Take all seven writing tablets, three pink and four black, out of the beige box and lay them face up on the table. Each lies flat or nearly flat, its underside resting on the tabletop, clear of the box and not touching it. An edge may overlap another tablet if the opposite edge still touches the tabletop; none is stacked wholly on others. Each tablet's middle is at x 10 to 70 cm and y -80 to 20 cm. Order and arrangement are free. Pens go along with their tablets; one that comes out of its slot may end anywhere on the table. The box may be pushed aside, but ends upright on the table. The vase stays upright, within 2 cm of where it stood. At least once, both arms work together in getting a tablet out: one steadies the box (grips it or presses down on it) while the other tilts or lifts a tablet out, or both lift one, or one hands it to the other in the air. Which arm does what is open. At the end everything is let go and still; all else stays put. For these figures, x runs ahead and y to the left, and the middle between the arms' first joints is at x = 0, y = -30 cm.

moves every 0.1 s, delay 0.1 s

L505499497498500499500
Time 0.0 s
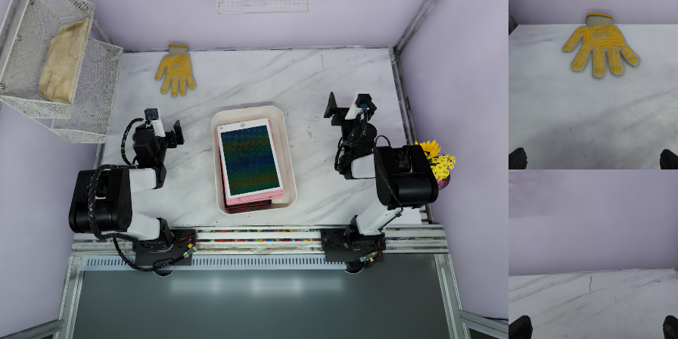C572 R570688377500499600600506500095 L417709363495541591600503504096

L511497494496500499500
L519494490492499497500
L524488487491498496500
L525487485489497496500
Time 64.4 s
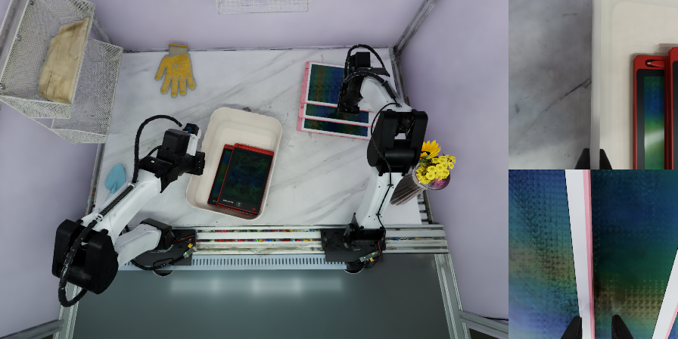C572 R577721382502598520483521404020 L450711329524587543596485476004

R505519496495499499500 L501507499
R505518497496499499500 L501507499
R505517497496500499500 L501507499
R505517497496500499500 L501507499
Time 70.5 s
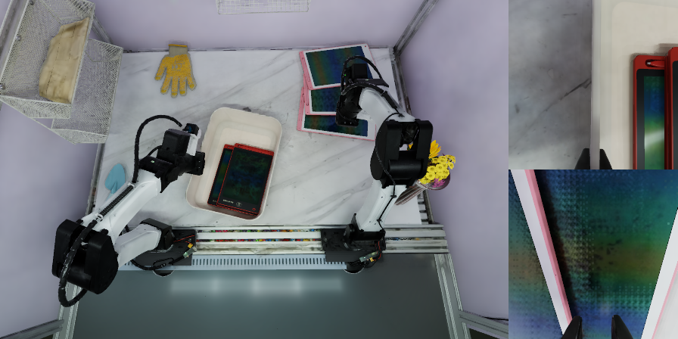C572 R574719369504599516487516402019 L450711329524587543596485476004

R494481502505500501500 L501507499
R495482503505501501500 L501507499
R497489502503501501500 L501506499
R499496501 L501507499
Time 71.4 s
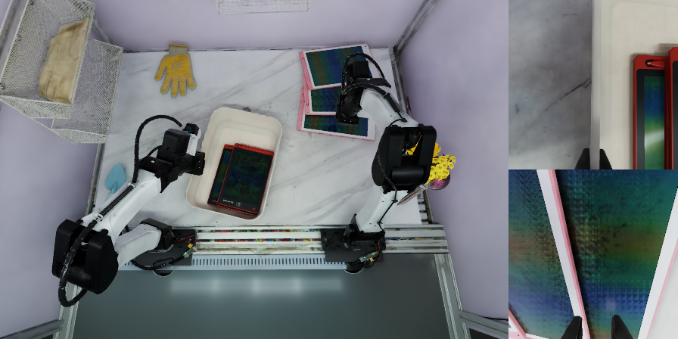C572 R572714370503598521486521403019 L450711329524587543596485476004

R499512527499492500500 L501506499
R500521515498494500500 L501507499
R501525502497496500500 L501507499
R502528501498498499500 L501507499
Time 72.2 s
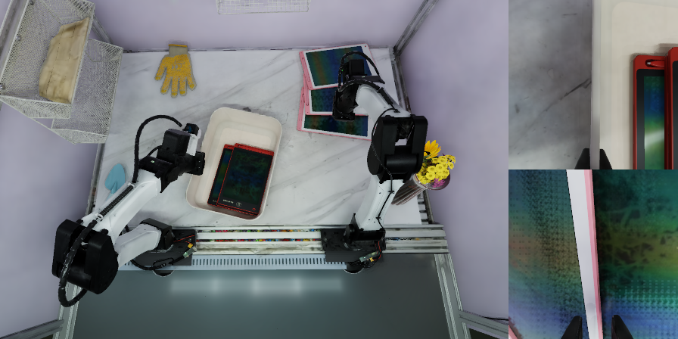C572 R571721377501598522492522403019 L450711329524587543596485476004

R502515501 L501507499
R502515499 L501506499
R503515498 L501506499
R503514504498499499500 L501507499
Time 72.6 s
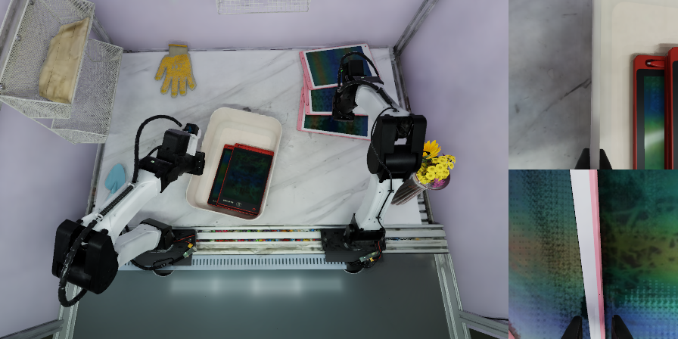C572 R571722377501597523492523403019 L450711329524587543596485476004

R503513509499499499500 L501507499
R503510510 L501507499
R503503514 L501507499
R503503514501500499500 L501507499
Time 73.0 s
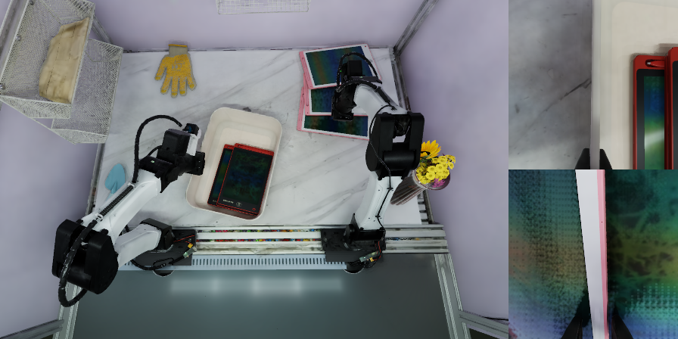C572 R571724379501598522492522403019 L450711329524587543596485476004

R503503514502500499500 L501506499
R503503514 L501507499
R504504514 L501506499
R504504516 L501507499
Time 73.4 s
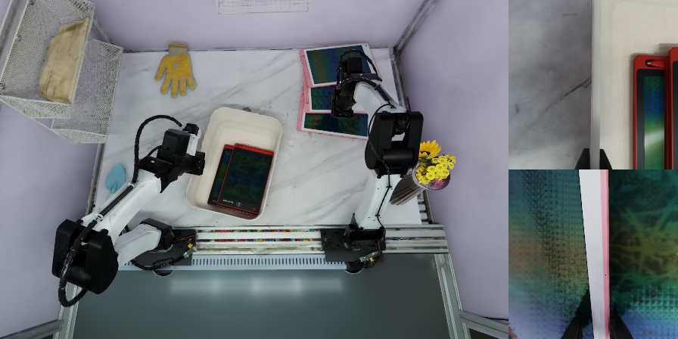C572 R571723381501597523492522403019 L450711329524587543596485476004

R504505514 L501507499
R503505510 L501506499
R503505507 L501507499
R503505506 L501507499
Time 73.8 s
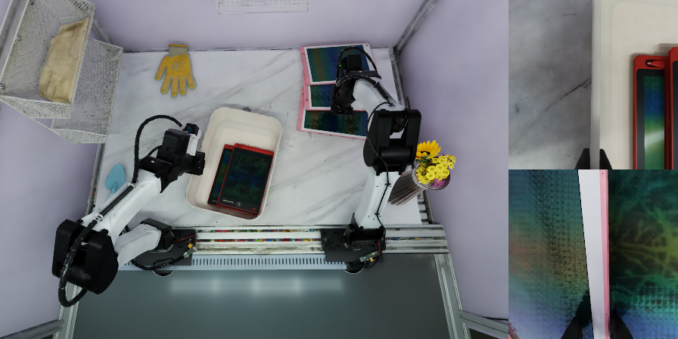C572 R571723384501597523492523403019 L450711329524587543596485476004

R503504506 L501507499
R503504506 L501507499
R503504505 L501507499
R503504502 L501507499
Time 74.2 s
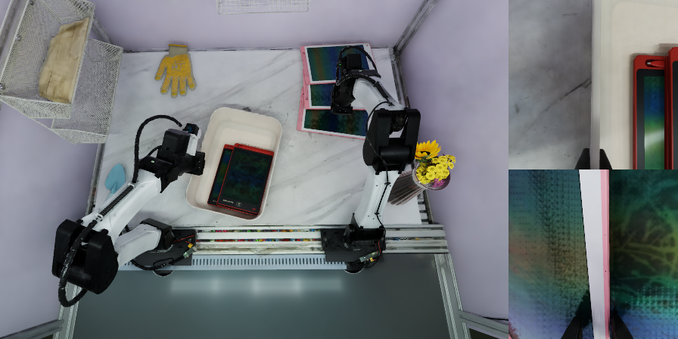C572 R571723385501597523493523403019 L450711329524587543596485476004

R502504501 L501507499
R502504500 L501507499
R502504500 L501507499
R502503500 L501506499
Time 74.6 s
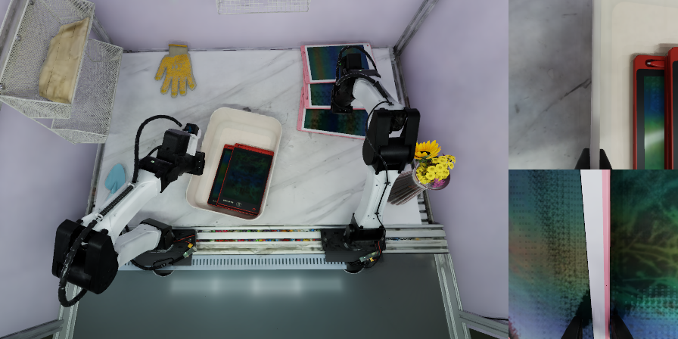C572 R571723385501597524493524403019 L450711329524587543596485476004

R502503499 L501506499
R502503499 L501507499
R501503499 L501507499
R501502498 L501507499
R501502498 L501507499
R501502498 L501507499
R501502498 L501507499
R501493497500500500540 L501503500500501499517
R500485497501500500540 L500500500500500500517
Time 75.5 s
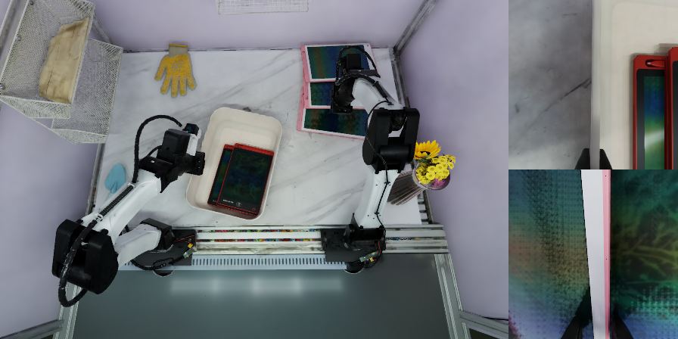C572 R571724386501597525493525403028 L450711329524587543596485477006

R498473488499500501540 L500500500500500500513
R496463477496500501536 L502498501
R496460475496500501527 L503497502
R488454473498496500509 L503491500502501497500
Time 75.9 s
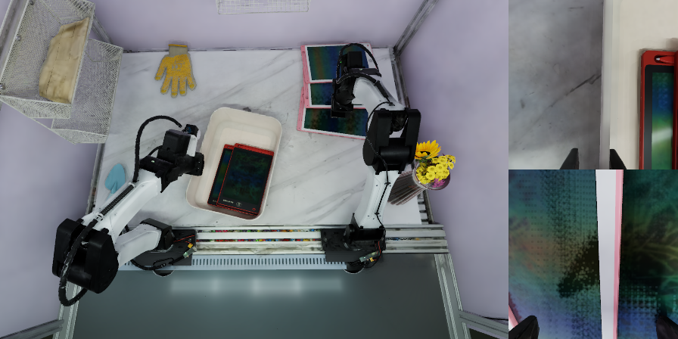C572 R572721386502597525493525403089 L449712329521588542597487478020

R480447473501492500500 L502485498502501497500
R474443470503489499500 L501480496502501497500
R476453473502489499500 L502479498503501496500
R474461470501487499500 L501475498504501496500
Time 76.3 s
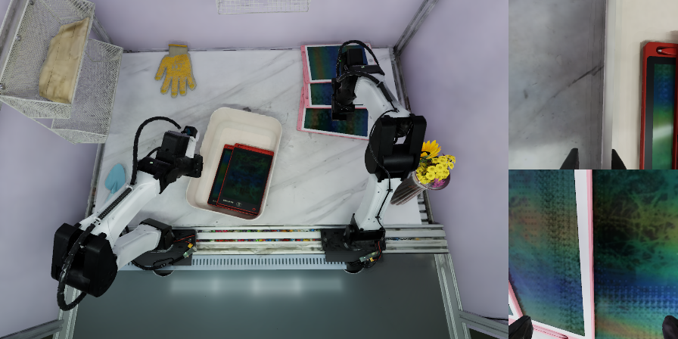C572 R568712379502597523499523403094 L448711327520589540597488478020

R474468467500485498500 L501472496503501496500
R470469461499482497500 L500468495503502496500
R475469470501486498500 L501473498503502496500
R475469471502485498500 L509481494498502497500
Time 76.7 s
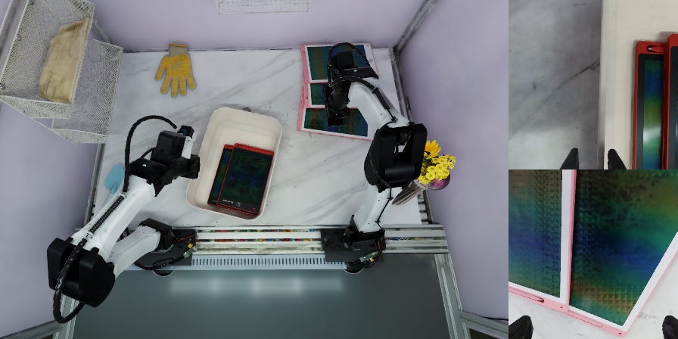C572 R559707371501598521513521403094 L447705325520589541597488478020

R476471468502484498500 L516487490492504498500
R473473463501483497500 L521487488490504498500
R469471461501481498500 L525491488487504498500
R468471461502480498500 L526496485484503498500
